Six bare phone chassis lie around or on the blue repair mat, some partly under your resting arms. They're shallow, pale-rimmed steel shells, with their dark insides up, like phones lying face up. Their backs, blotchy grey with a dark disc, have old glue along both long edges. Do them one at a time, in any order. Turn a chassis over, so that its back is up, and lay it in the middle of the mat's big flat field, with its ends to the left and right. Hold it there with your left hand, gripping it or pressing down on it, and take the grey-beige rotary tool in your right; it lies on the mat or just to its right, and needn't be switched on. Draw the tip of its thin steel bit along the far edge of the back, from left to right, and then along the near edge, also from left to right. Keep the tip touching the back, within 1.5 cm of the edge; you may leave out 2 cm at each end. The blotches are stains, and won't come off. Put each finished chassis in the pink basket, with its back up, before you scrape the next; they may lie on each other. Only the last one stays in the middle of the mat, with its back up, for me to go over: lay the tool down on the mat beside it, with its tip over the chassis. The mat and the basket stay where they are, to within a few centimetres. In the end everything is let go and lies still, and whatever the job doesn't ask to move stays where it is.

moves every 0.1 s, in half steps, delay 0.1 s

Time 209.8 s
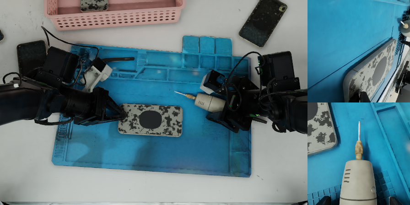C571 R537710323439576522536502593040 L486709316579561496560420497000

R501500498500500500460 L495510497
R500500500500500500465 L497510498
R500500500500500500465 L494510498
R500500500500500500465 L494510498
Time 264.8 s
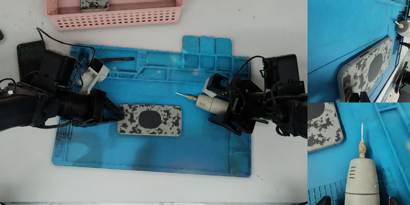C571 R538709321439576522535501594059 L485709315580561498561420497000

R499508509 L499520504495500507500
R498500513 L500514507
R498496513 L500514507
R499496512 L501514506
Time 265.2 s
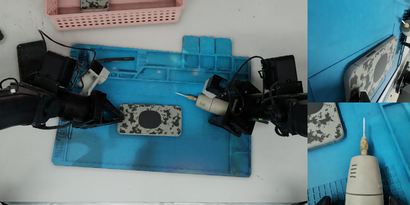C571 R538710321439576521535502594059 L485709315579561497561421498000

R499498512 L499514504
R499498512 L499514504
R499498512 L498514503
R499496509 L497512500
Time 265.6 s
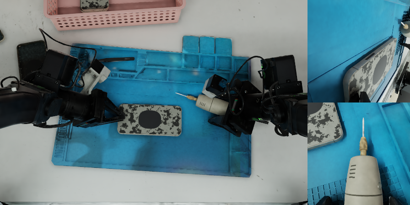C571 R538710321439576521535502594059 L486709316580560497560420498000

R499494509 L495512497
R500496507 L495512497
R500496507 L494512498
R500500503 L494510498
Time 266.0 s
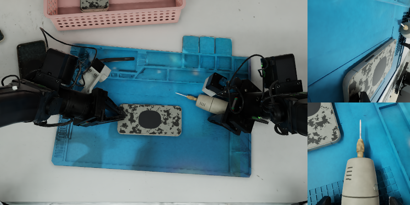C571 R538710322439576522536501593059 L486709316580561497561420498000

L494510498
L495510497
L494510498
R501500498498500499460 L494510498
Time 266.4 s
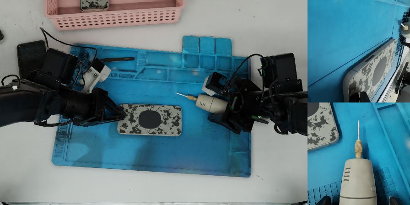C571 R538710322439576523536501593059 L486709316580561497561420498000

R500500497498498499460 L494510498
R500500497498498499460 L496510499
R498500499498498499465 L496510499
R498500499500498500465 L496510499
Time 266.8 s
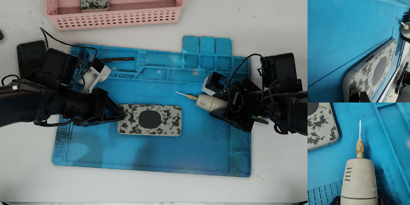C571 R538710322439576522536501593035 L486709316580561497561420498000

R498500499500500500465 L494510498
R500468500 L494510498
R498436499 L494510498
R482404502500494490490 L495510497
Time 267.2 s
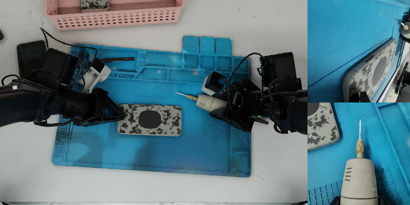C571 R538708322440577521536502593035 L486709316580561497561420498000

R465386504501490478490 L495510497
R448416497496486465490 L495510497
R449454488488488455490 L494510498
R456486483484492447490 L494510498
